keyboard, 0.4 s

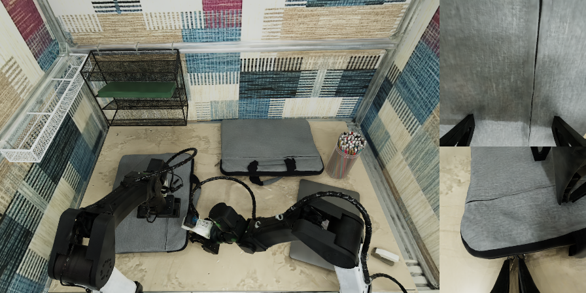R -106 851 329, -79 59 15, 18 0 98, 10. L -214 830 401, 1 99 12, 100 -1 0, 88. Camera 876, -2 77 64, 100 3 0

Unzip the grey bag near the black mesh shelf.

R> f1 x10
